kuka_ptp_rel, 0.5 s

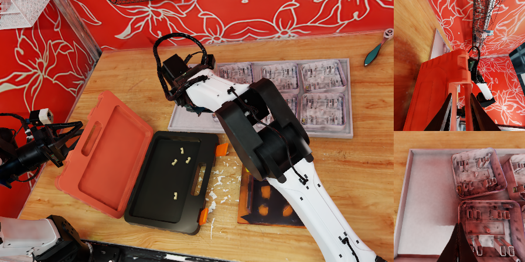R joints 46 140 116 -41 24 41, 452 44 48, 57 -2 -82, -3 -100 0, 2. L joints 44 70 36 -44 82 -3, 250 309 195, 70 -71 -13, -1 -19 98, 32. Camera -92 -191 705, 53 32 -79, 19 -95 -26

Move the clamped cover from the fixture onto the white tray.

R: PTP_REL {A1 -0.03, A2 -0.06, A3 -0.59, A4 0.41, A5 -0.01, A6 -0.04}
R: GRIP(0.0)
L: GRIP(32.3)
